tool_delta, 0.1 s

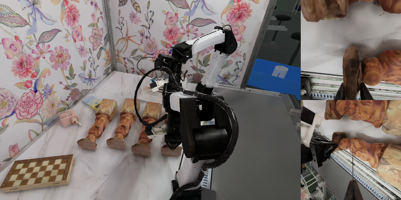R 100 504 663, -8 80 -60, 6 60 80, 1. L 86 602 489, 1 100 0, 16 0 99, 24. Camera 675, -1 59 80, 100 1 0

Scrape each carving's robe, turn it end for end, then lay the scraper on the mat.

R475541481496506514499 L500500500500500500476
